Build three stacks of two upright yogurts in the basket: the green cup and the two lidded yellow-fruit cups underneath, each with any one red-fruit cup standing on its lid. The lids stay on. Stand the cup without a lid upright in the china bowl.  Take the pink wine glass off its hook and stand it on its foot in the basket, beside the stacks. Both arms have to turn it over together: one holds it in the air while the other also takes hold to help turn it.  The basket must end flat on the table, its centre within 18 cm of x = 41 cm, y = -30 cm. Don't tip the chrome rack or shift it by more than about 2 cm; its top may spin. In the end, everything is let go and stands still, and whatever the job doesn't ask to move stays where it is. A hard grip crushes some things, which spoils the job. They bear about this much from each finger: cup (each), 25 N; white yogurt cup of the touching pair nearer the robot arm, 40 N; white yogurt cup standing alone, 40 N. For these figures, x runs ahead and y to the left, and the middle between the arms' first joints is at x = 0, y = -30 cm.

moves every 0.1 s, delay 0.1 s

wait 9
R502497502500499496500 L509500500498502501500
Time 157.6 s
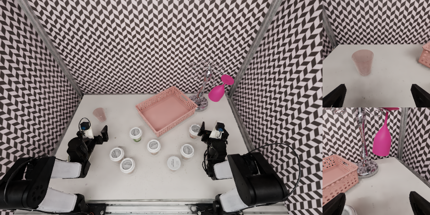C550 R569665358520506598598506479094 L412670359502516599600499498093

R504495504500499493500 L517500501496505502500
R506490508500498487500 L530498502494508504500
R509485512500497483500 L539494504493510505500
R507484512500496484500 L535495503493509506500
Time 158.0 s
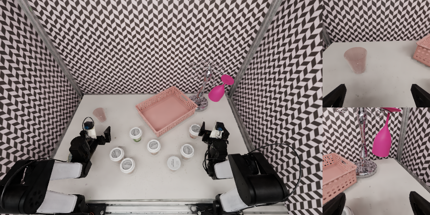C550 R571664359520505598598497480094 L420670360510521597600500490093

R506483512500495483500 L534499502491508506495
R504482512500495482500 L534504501489509507495
R505481512501495481500 L538503502488510508494
R506480513501495480500 L540501502489510508494
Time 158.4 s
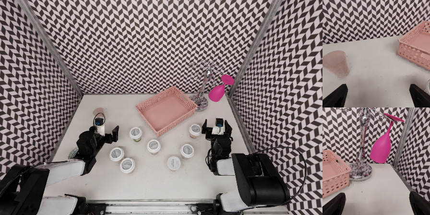C550 R574660363518503598597481483094 L433669361520530593598503478088

R506480513501494479500 L541501501488510508494
R506479513501494480500 L539501500489510508494
R505479513501494479460 L539502500488510508494
R505479512500494479460 L539504500488511509494
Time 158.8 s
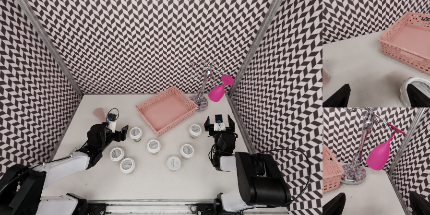C550 R577656366514500599592463487074 L447667362529540587594506466079

R505479512500495480465 L539507499487511509494
R506479512501495479485 L539509499487511509494
R506479512501494479492 L540508498487511509494
R506481511500495480500 L539507498487511509494
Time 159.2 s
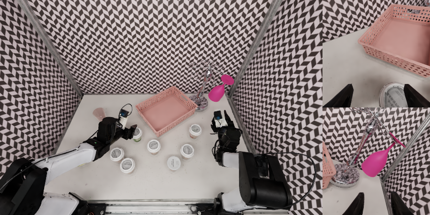C550 R580651370510498599583446490040 L461667363536551578588508454071

R506482512500495480500 L541506498487512508494
R505482512500494479500 L541506497487513508494
R506482511500495480500 L540507496487513508494
R507483512499495479500 L542508494487514508494
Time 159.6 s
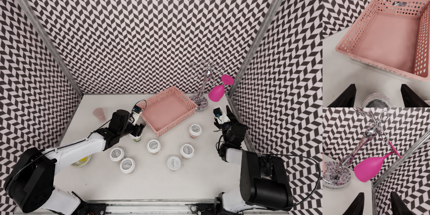C550 R583646373506496600572431493040 L474667364541561568582508443062

R506484512499495479500 L543508494487514508494
R507485512499495480500 L542507494487514508494
R507485512499495479500 L542507493486514508494
R508487513498495478500 L542507492486514508494
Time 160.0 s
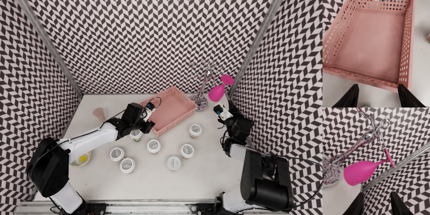C550 R586640377502494600557418495040 L489666365545570556573507433054

R507490513498495481500 L535508491487513508494
R508490514497495479500 L532509489487512508494
R508491514497495479500 L527510488488511507494
R507493512497496482500 L520509489490509506495
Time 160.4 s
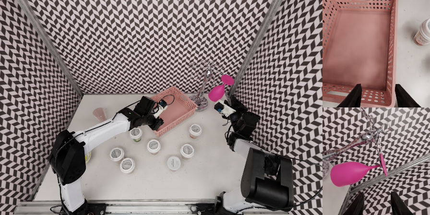C550 R589635380497495600539408496040 L501666366546577544566504425045

R507494511497496482500 L515509489491508505500
R507496511497496483500 L510508490493507504500
R508495511497496484500 L510507492494506503500
R506497508498497488500 L508506492495505503500
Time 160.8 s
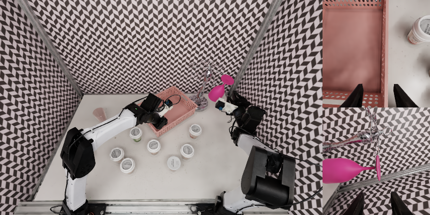C550 R591632383493496600523403498040 L504667365546581538562502421043

R504498507498497490500 L507506493496504502500
R504499507498497491500 L505505494497503501500
R505497507498498491500 L504505494497503501500
R506495507498498491500 L504504495498503501500
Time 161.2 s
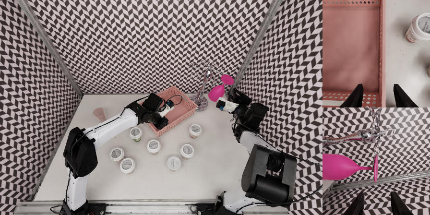C550 R592631385490498599513401499040 L505667364545582536561501421043

R505496506498498492500 L504504496498503501500
R506496506498498492500 L504503497
R505500505498499495500 L502502497
R503502504498499497500 L501501498
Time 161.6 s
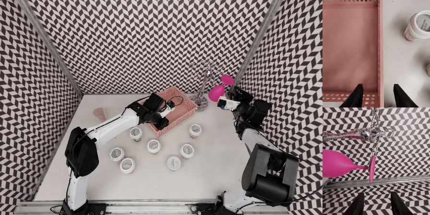C550 R593628386489499599505400499040 L506668363545583534559501419043

R502502503
R502501503
R502500503
R503499502
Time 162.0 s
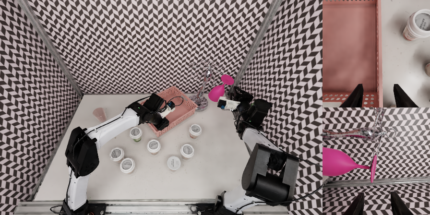C550 R593629387488500599504400501040 L506668363545583533559500419043

R502500502
hold
hold
hold
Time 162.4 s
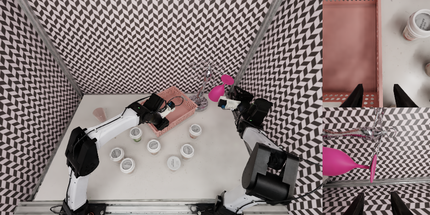C550 R594629387488501599504400501040 L506668363545583533559500419043

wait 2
R502500505501497500500 L502508501
R503500510500495500500 L503516501
R505501517500491500500 L505527502
R505501520501488500500 L505538503
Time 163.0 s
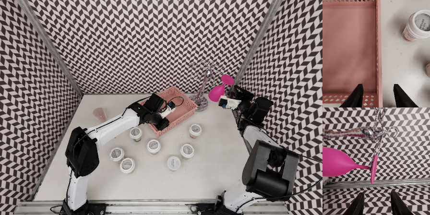C550 R595629390484500599504400501040 L507670363546583533558500419043

R502502521500487500500 L504540504
R500504520500487500500 L503536504
R495502517500490500500 L503526505
R493502515500492501500 L503519505502499498500
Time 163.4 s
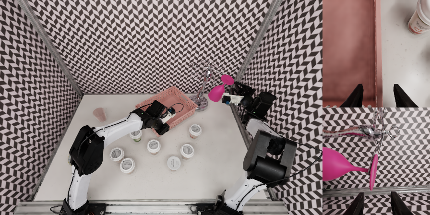C550 R597630398473499596503400500040 L507682363544584531558500419043

R492503513499495501500 L503511505502499498495
R491503514499497501500 L502508503501499498495
R492503513 L501506503501499499494
R491503513 L500506501500499499494
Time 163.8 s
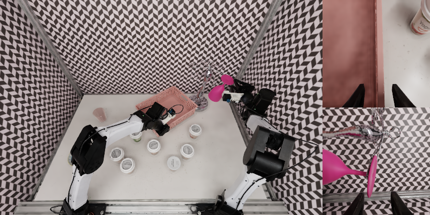C550 R597629402470499595503400500040 L508683364546583533558500419037

R493504509498500502494 L499507501500499500494
R495504506498500501494 L499507500500499500494
R497505503 L499506500500499500494
R498504503 L499504501500499500494
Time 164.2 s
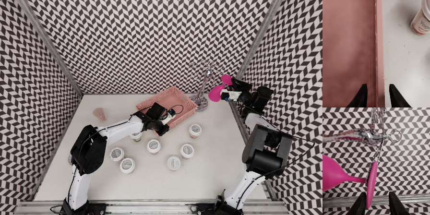C550 R595629403469499595503400500034 L508684363546582533558500419029

R498504503 L500502501500499500494
R498504503 L500501501500499500494
R499503502 L499500501500499500494
R500502501 L499500501500499500494
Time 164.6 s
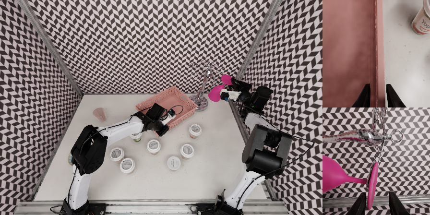C550 R595630404469500595503400501034 L508685364546582533558500419020

L499500500500500501494
L499500500500500501494
L499500500500500501494
L499500500500500501495
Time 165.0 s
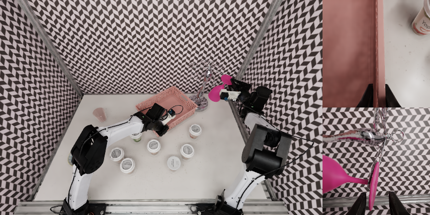C550 R595630404470500595503400501034 L508685364546582534559500419012

L499500500500500501495
L499500500500500500495
L499500500499500500495
L499500500499500500495
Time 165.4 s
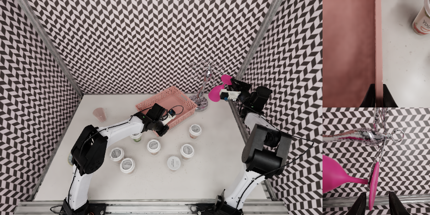C550 R595630404470500595503400501034 L508685364545582535558503419008

L500500498498500499495
R500500500500500500465 L501500497498500499507
R500500500500500500465 L501500497
R500500500500500500487 L501500497
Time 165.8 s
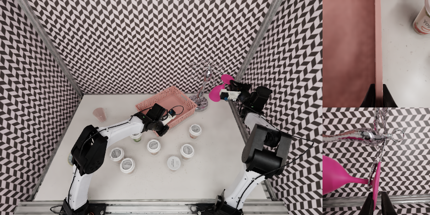C550 R595631404470501595504400502004 L508685364545582535558503419008

L501500497
L501500497
L501500497
L501500498
L501500498
L496501497
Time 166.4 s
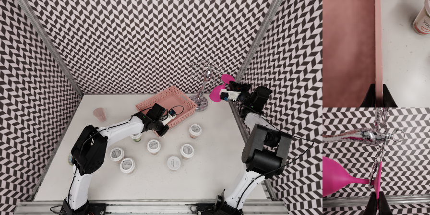C550 R595631404470501595504400502004 L508684364545582535558502419008

L492501496
R503495498500500501496 L487502495
R506490496498500502496 L482501495
R507488503497499501496 L478501495
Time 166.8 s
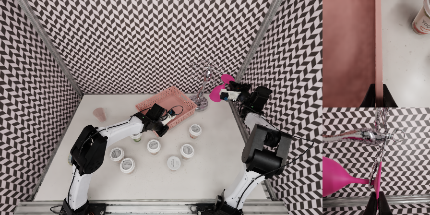C550 R595631404470501595504400503004 L507685363546582534558501418009

R506486510496499500496 L477501496
R506486516496499499496 L478501496
R505495518493499498496 L479501497
R502502519492499498496 L483500498
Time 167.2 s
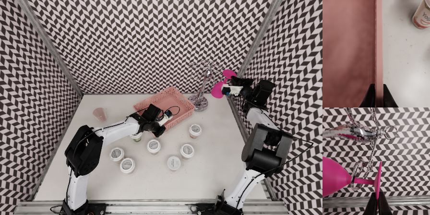C550 R597624409470502595502400503004 L503685362547582533557500418009

R500504518491500497496 L486500498
R496501516492500495496 L488500499499499502507
R492498516493500494496 L489500499
R487497511494501494496 L489501498
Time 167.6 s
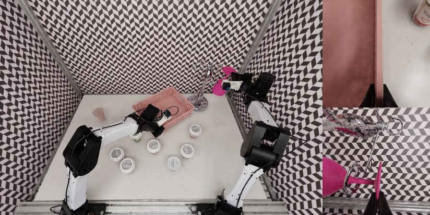C550 R597623415469509595497400509004 L502685362547582533557500418009

R485497507495501494496 L489500498
R483500503495501494496 L489500499500499502533
R482496501496501494496 L492500499500499502533
R481492497497501495496 L497496503503500501519
